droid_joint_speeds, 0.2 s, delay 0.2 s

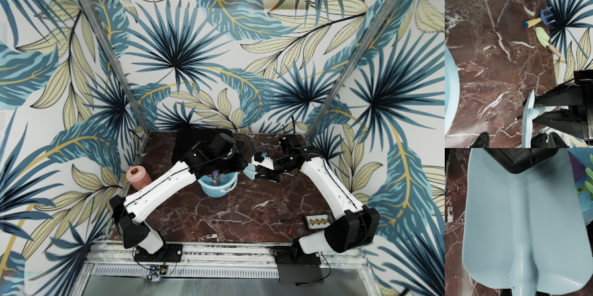R joints 15 86 83 -69 -43 -64, 273 -116 242, 3 72 -70, 100 -7 -3, 18. L joints -48 90 95 -46 9 -51, 280 -39 303, 37 -65 -67, -16 -75 64, 48. Camera -97 47 886, 62 -1 -78, 1 -100 3

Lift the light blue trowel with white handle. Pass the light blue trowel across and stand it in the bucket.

[0.00, 0.00, -0.01, 0.00, 0.00, 0.00, 1.00, 0.00, -0.02, -0.03, 0.03, 0.00, 0.00, 0.62]
